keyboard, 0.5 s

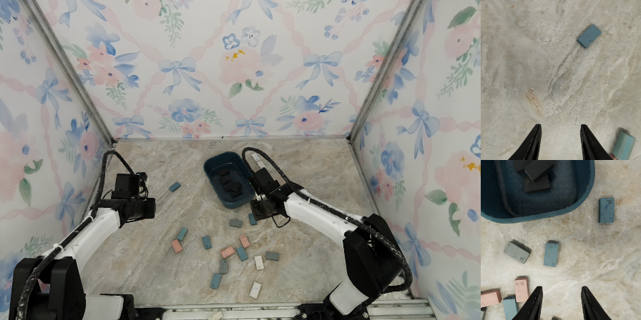R 76 800 427, -13 93 35, 95 1 33, 40. L -325 805 437, -1 87 50, 100 1 1, 37. Camera 907, 0 78 63, 100 0 0

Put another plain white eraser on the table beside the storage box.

R> a5 f16 s70 k1 e3 L> x1
